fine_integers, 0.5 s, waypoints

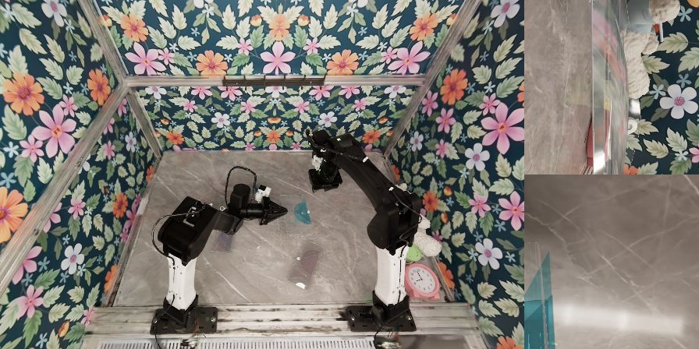R 386 -148 183, 9 3 -100, 12 -99 -2, 41. L 333 -19 117, 9 -97 -21, 8 -20 98, 9. Camera -117 62 902, 62 0 -78, -1 -100 -1
38593,-14827,18275,-31098,-1870,-1361,4061,33301,-1947,11656,17757,1317,217,852

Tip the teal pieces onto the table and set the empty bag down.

38353,-15253,17474,-31389,-1666,-924,4046,36462,-6242,12187,16298,1237,697,340
